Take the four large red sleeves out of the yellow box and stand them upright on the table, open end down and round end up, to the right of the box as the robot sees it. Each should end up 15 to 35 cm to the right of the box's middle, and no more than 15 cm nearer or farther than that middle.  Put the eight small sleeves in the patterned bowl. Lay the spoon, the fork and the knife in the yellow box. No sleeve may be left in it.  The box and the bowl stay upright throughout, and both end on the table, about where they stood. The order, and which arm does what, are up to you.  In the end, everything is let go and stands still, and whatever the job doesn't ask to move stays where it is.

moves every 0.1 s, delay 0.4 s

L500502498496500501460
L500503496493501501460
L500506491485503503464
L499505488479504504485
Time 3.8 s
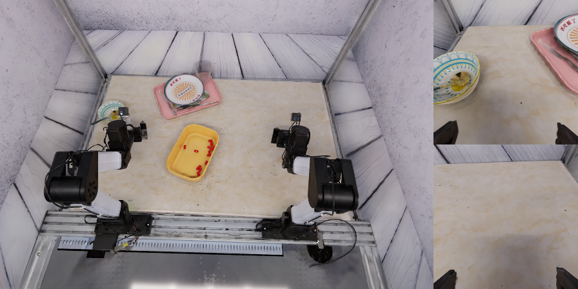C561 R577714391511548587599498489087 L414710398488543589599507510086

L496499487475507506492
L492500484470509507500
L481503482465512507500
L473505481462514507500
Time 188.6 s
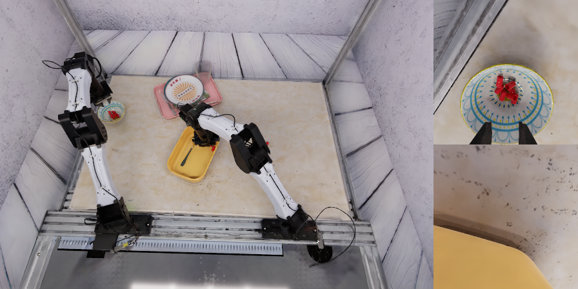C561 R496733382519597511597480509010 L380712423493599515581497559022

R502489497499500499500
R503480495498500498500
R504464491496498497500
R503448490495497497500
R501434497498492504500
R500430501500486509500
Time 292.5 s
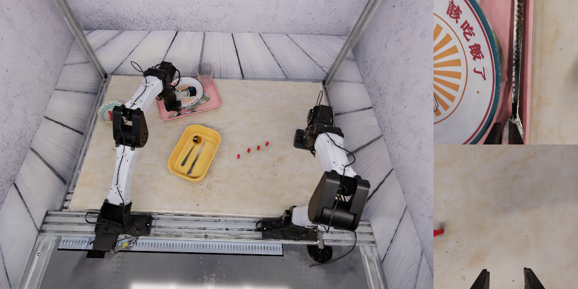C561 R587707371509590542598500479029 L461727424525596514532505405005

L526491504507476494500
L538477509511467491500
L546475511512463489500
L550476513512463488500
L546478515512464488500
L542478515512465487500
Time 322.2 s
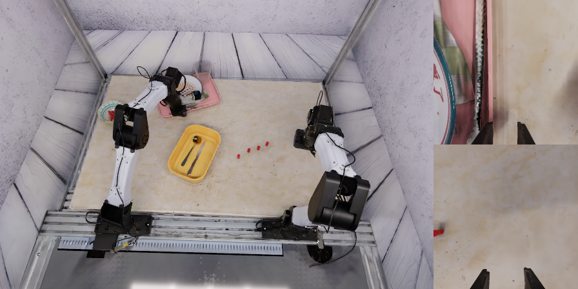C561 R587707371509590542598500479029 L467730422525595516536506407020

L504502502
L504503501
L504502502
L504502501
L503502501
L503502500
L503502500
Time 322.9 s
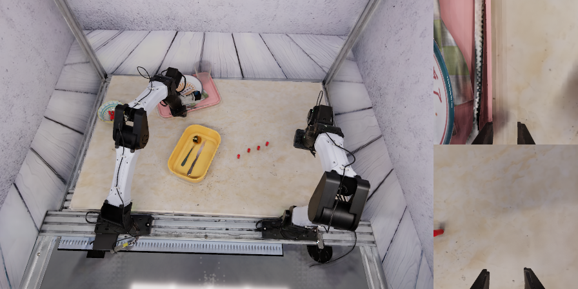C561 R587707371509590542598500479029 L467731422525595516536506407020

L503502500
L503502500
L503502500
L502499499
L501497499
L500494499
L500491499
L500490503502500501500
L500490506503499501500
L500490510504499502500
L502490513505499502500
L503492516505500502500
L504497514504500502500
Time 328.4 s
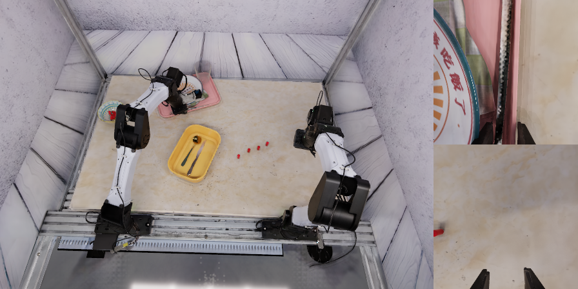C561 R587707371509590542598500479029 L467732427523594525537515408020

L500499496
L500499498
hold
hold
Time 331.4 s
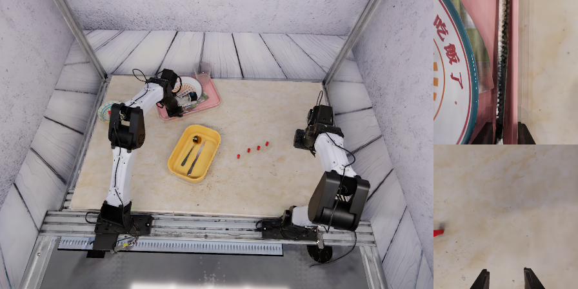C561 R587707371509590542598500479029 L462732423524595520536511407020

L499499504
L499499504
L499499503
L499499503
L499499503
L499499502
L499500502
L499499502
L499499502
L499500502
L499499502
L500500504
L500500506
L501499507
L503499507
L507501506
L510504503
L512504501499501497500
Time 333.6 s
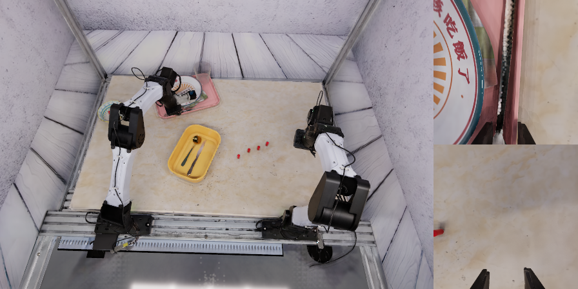C561 R587707371509590542598500479029 L460731424520595522537514408020

L511492498499501497500
L511496496498502497500
L512496495498502496500
L512496495498502496500
L512496495498502496500
L512496495498502496500
L512496495498502496500
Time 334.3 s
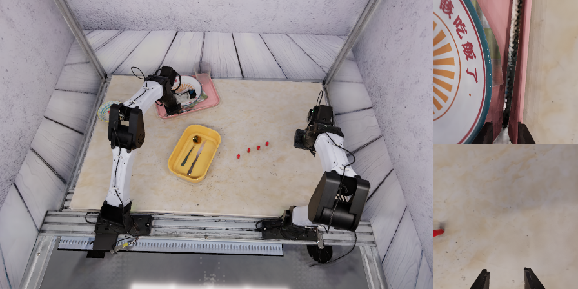C561 R587707371509590542598500479029 L460730425520595524537515408020

L512496495498502496500
L511497496498502496500
L508498497499501497500
L505500498
L503502498
L502502498
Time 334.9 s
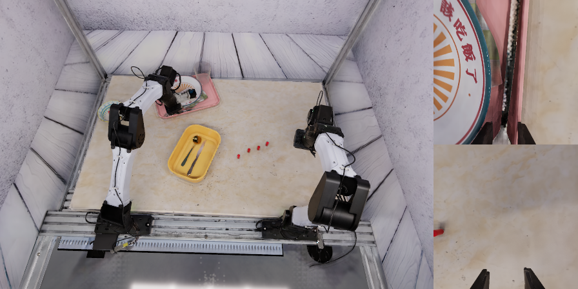C561 R587707371509590542598500479029 L460729425521595523537514408020

L501502499
L500502499
hold
hold
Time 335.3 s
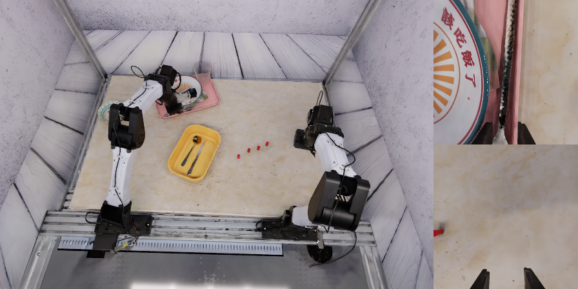C561 R587707371509590542598500479029 L462728425523595522536513408020

hold
L499502499
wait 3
L500499502
hold
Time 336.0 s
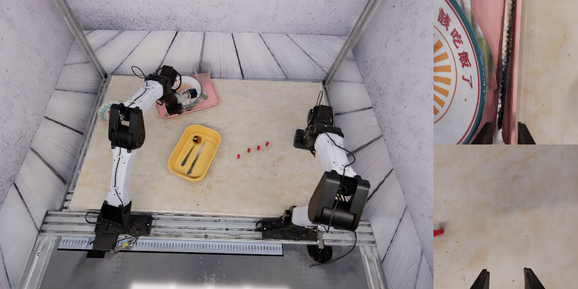C561 R587707371509590542598500479029 L462729424523595522537512408020

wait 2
L500499499
L501499497
L502499495
L503496495
L502493497
L502493498
L500495499
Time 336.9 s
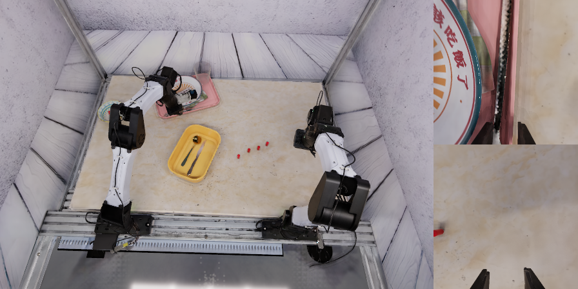C561 R587707371509590542598500479029 L462730423523595521537512408020

L499497500
L499497500
L500496501
L499494502
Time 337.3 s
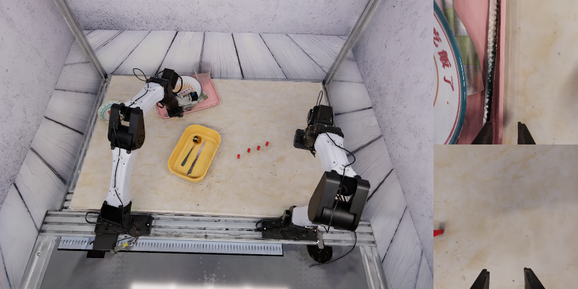C561 R587707371509590542598500479029 L463731422523595520536511407020

L500493502
L500493502
L500493501
L499493501
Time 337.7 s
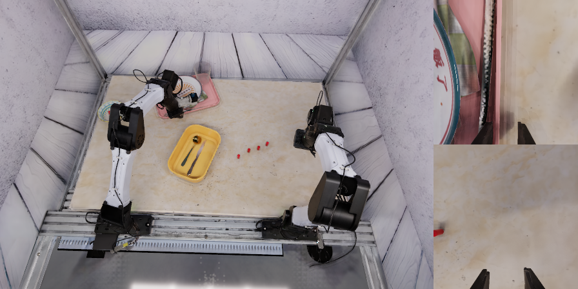C561 R587707371509590542598500479029 L463732421523595520536511408020

L499495501
hold
hold
L500503499
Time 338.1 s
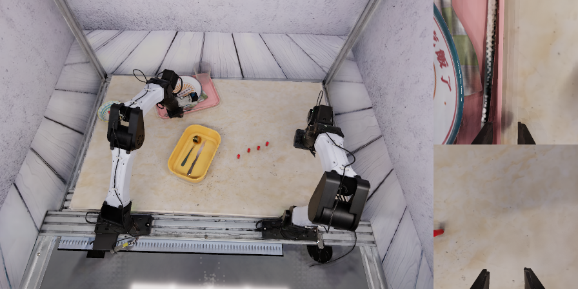C561 R587707371509590542598500479029 L463731421523595521536512408020

L500502499
L500502499
L500502499
L500502499
L500502499
L500502499
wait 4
L500502500
L500503500
L501504500
L501505500
L501506500
L500506500
L500507500
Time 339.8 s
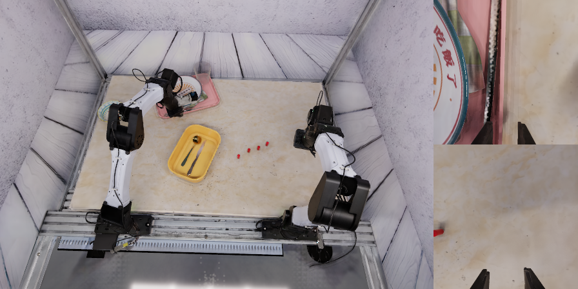C561 R587707371509590542598500479029 L463730421523595522537513408020

L499507500
L499506500
L499506500
L499506500
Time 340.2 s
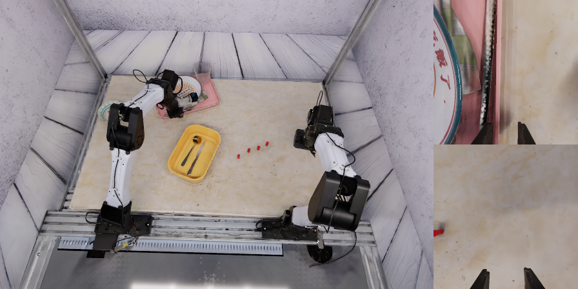C561 R587707371509590542598500479029 L463731421523595522536512408020

L499506500
L499506500
L499506500
L499506500
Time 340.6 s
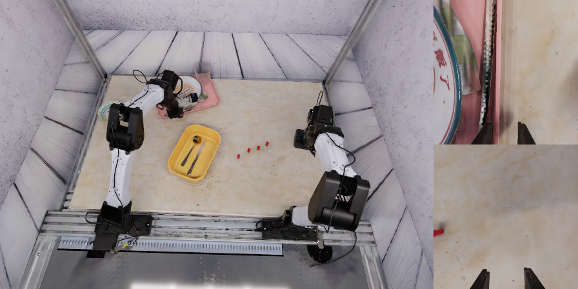C561 R587707371509590542598500479029 L463731421523595522536513408020

L499505500
L499502499
L499499499498500500500
L499496499
L499493499
L499493501
L499493503500501500500
L499494504
L499496504
L499498504
L500500504
L500502503
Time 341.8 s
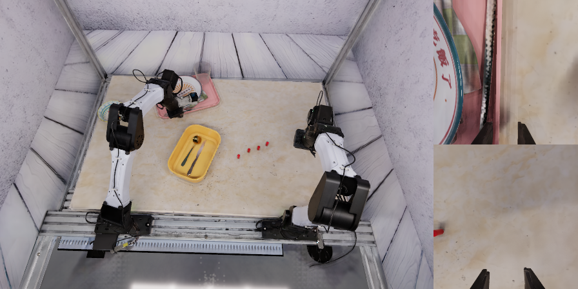C561 R587707371509590542598500479029 L463730421523595522537512408020

L499504503
L499505503
L499507503
L499508502
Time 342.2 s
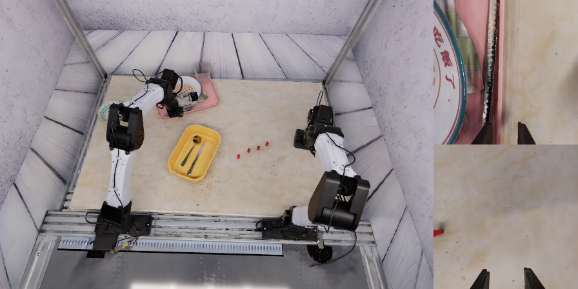C561 R587707371509590542598500479029 L463730421523595522537513408020

L499510501
L499510500
L498511499
L498510499
L499509499
L498509499
L498509499
L498508499
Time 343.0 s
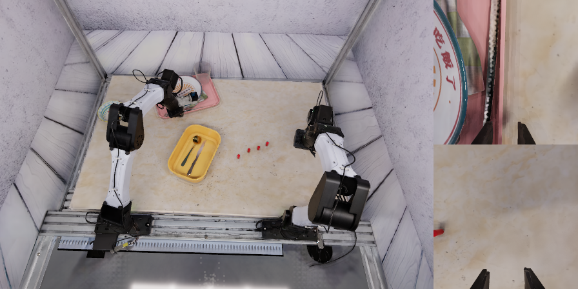C561 R587707371509590542598500479029 L463730422523594523537513408020

L499506500
hold
L500497502
L500496502
L500496502
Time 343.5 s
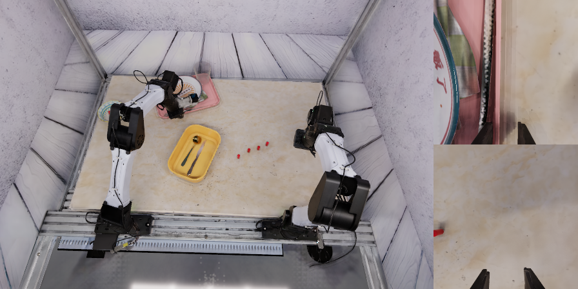C561 R587707371509590542598500479029 L463733421523595522536512407020

L500497501
hold
hold
hold
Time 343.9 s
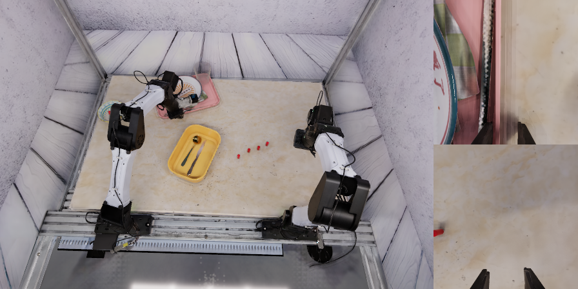C561 R587707371509590542598500479029 L463733421523595522535513407020

hold
hold
hold
L501499500500499500518
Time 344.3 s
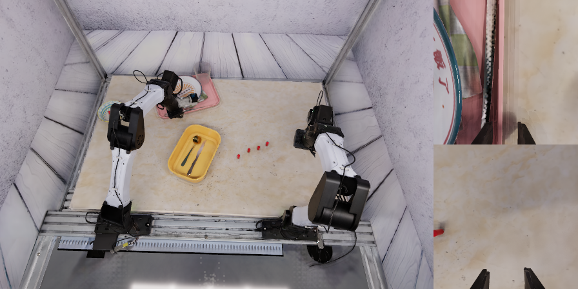C561 R587707371509590542598500479029 L463733422523595522535513407020

L500499500500499500518
L500500500500499500509
hold
hold
hold
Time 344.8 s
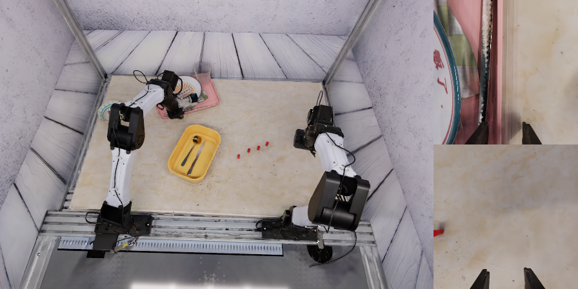C561 R587707371509590542598500479029 L463733422523595522535512407033

hold
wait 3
L500500500500500500507
L500500500500500500507
L500500500500500500505
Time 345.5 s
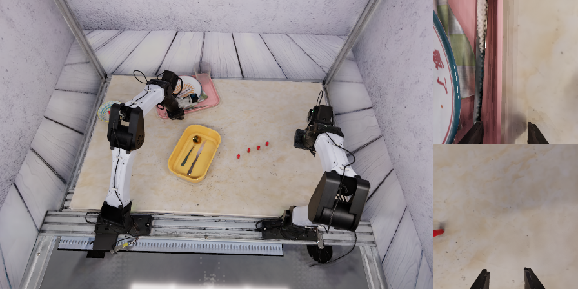C561 R587707371509590542598500479029 L463733422523595522536512407038

hold
hold
hold
hold
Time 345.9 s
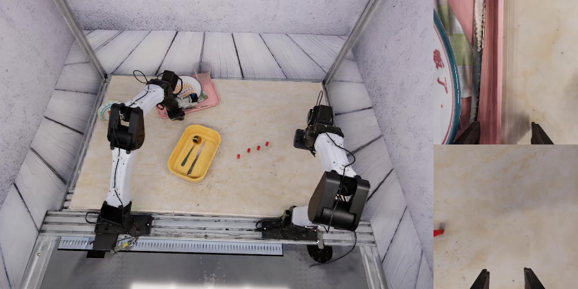C561 R587707371509590542598500479029 L463733422523595522536512407044

hold
L500496499
L499491497
L497485493498501501500
L496479488497501501500
L493472486496503501500
L491467486495505501500
L475467493494507500500
L461472498492508500500
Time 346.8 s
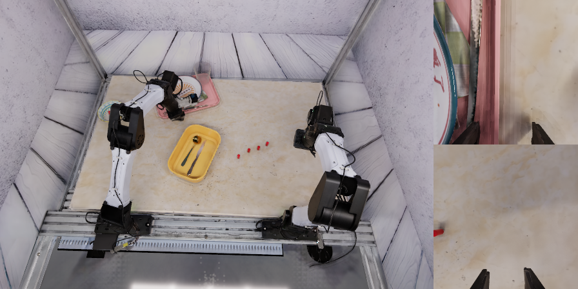C561 R587707371509590542598500479029 L462733420523595520536511407044

L454484504491507500500
L455502503489505501500
L472517498490505501500
L488520495492504500500
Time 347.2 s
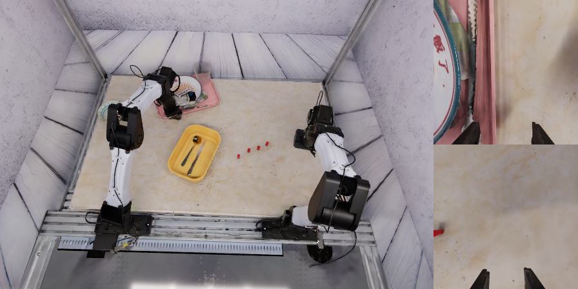C561 R587707371509590542598500479029 L460728418522596515534507406044

L498513492494504499500
L504505494497504499500
L504502494498503499500
L504502494498503499500
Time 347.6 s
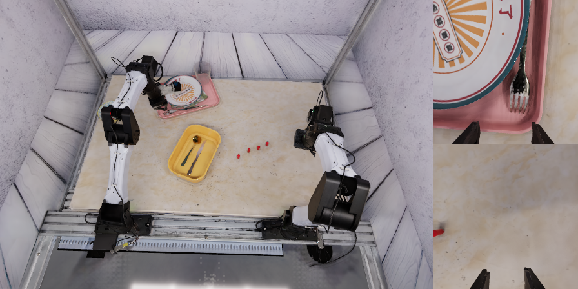C561 R587707371509590542598500479029 L444723427521597514534506406044

L504502494498503499500
L504502494498503499500
L503502495498503499500
L503501495
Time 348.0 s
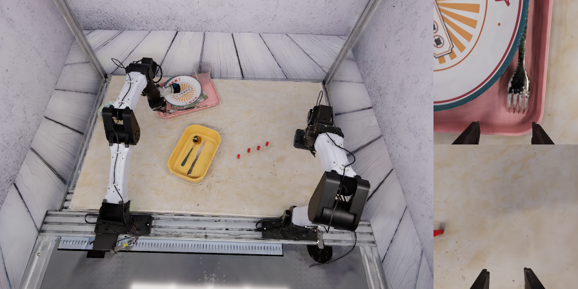C561 R587707371509590542598500479029 L443725427521597511533504406044

L502500497
L501500498
hold
hold
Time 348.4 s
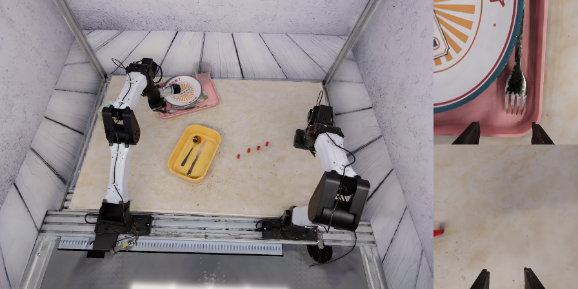C561 R587707371509590542598500479029 L443725426522597510532503405044

hold
hold
hold
L503502504502499498488
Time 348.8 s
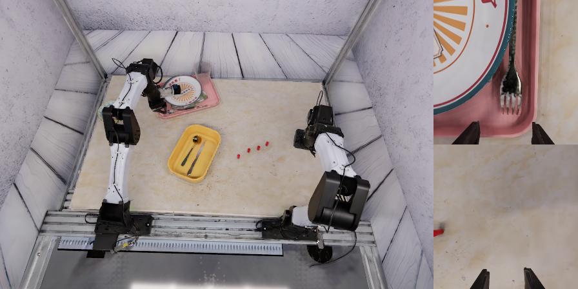C561 R587707371509590542598500479029 L444725425523597509530502405044

L507503506503499496488
L510506507504499494493
L511505508506498493500
L509502506505498495500
L507495505505498497500
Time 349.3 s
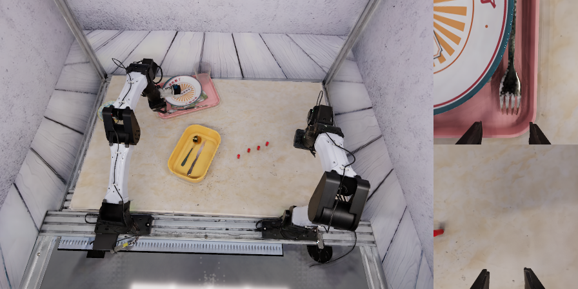C561 R587707371509590542598500479029 L444725425523597509530501405040

L505486505505498498500
L503484504505498499500
L502483504504498499500
L502483504504498499500
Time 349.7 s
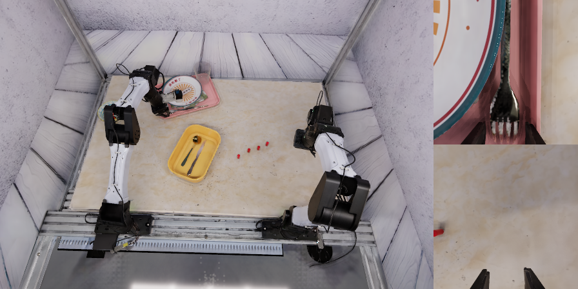C561 R587707371509590542598500479029 L446734424528596507530498405033

L502483504503498499500
L502483504504498499500
L501484504504499499500
L500486503503499499500
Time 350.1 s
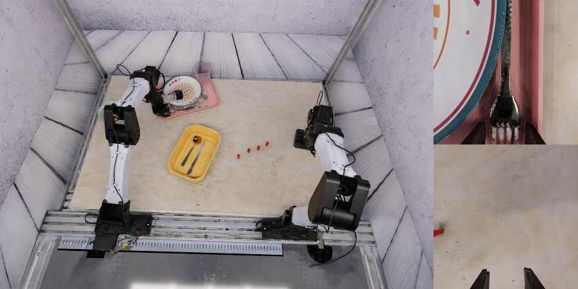C561 R587707371509590542598500479029 L447734424528596508530499405033

L500492503
hold
L499504501
L499504501
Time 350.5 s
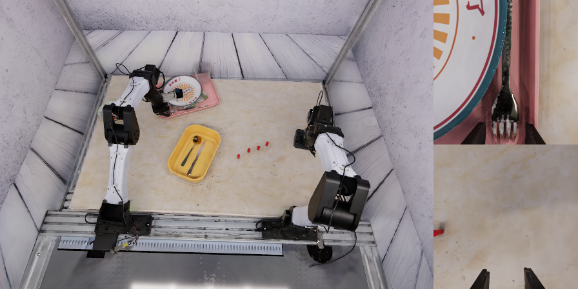C561 R587707371509590542598500479029 L447731424529595510531501405033

L499504501
L499504501
L500504501
L500504500
L500503500
L500504500
L500503500
L500503500
L500503500
L500504499
L500505498
L500505498
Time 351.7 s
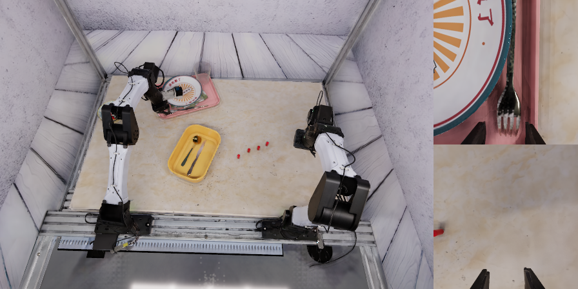C561 R587707371509590542598500479029 L448729425529595512532502405033

L500504499
L500503499
L499502499
hold
hold
